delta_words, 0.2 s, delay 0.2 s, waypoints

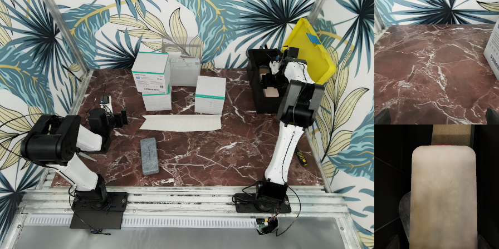R 400 750 736, -3 89 46, 100 3 1, 77. L -338 748 585, -4 35 93, 100 2 3, 95. Camera 832, -1 83 56, 100 1 0

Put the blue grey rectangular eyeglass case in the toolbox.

R left 60 up 95 near 60 tipaway 0 close 1 L right 0
